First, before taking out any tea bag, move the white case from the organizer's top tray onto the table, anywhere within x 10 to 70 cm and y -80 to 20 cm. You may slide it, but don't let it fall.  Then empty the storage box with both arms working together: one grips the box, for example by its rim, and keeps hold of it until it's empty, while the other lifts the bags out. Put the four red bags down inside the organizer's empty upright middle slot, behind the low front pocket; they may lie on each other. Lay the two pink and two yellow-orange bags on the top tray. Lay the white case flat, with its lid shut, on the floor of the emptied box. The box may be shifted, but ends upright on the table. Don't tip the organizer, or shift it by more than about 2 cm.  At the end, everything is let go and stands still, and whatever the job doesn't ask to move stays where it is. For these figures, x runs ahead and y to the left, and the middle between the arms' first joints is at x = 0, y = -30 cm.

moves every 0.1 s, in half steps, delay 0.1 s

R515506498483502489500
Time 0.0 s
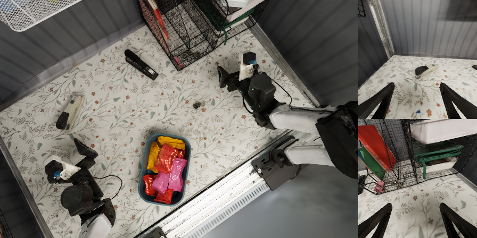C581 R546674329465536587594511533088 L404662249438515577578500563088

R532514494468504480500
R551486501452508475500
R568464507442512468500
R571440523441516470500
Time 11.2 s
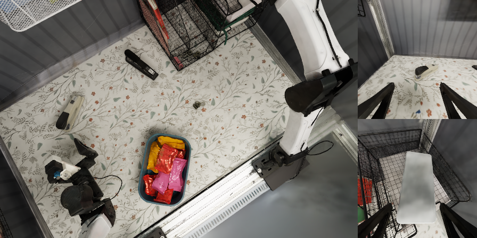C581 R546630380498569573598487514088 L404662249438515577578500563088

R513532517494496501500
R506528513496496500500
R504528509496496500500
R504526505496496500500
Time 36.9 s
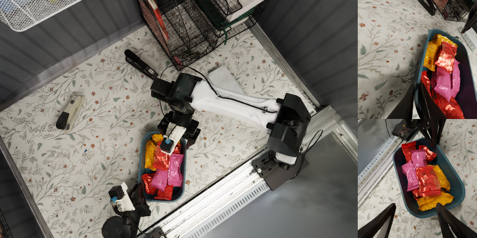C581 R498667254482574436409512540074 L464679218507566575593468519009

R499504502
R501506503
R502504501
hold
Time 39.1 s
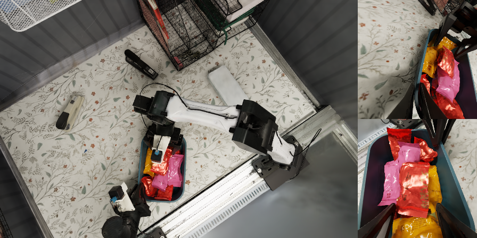C581 R486682247487574434402502521072 L464679218507566575593468519009

R528520482501498484494
R528520482501498484494
R529520483501498484494
R529518483499498483494
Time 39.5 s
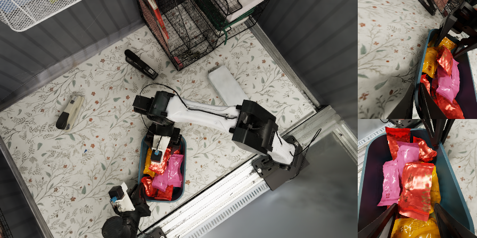C581 R485682247486574434402501522065 L464679218507566575593468519009

R529518483499498483494
R529518483500498481494
R532518482499498483494
R532518482499498483494
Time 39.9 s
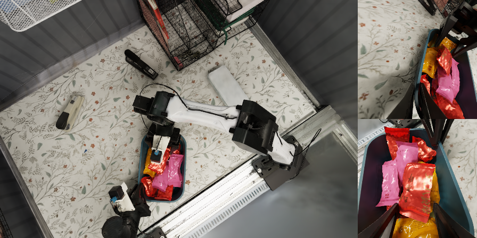C581 R485682247486574434403502522062 L464679218507566575593468519009

R532518482499496483495
R531518484500496481507
R540486481498496477500
R550456477496496472500
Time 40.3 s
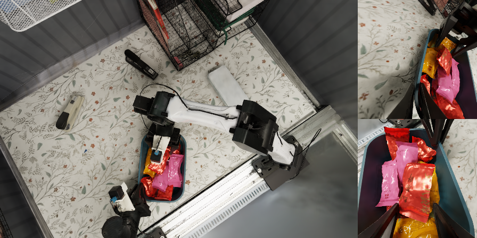C581 R485682247486574434403502522061 L464679218507566575593468519009

R539434479498496477500
R520416487500496488507
R510432495
R508452505503502499507
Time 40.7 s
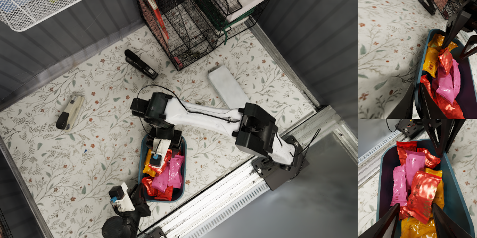C581 R487675244493574433402508519057 L464679218507566575593468519009

R513472506
R509476508503502499507
R507476507
R507476507502502501507
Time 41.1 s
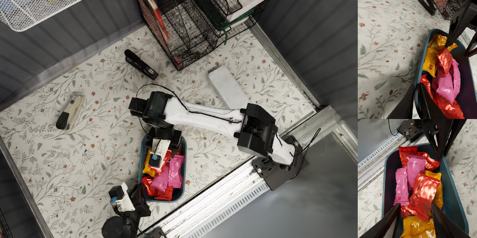C581 R488674244495574433403511519054 L464679218507566575593468519009

R504476509
R502478508502502504507
R500486504
R498496503502500501507
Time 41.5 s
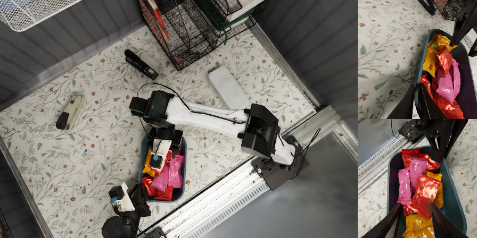C581 R489671244494574433402510520050 L464679218507566575593468519009

R498502503
R498502503500500500507
R496504502
R497504501500500500507
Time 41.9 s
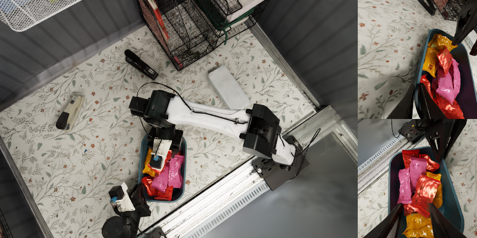C581 R489670244494575434402509520047 L464679218507566575593468519009

R499506502
R499506502500500500507
R499506502
R500506500500500500507
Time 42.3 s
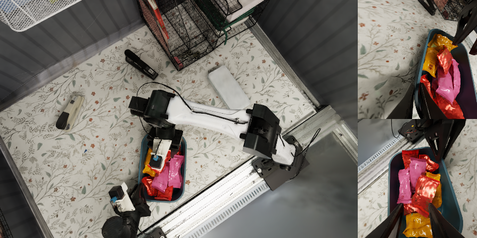C581 R489670244494575434402509520044 L464679218507565575593468519009

R499506502
R500506500500500500507
R500506500
R500506500500500500507
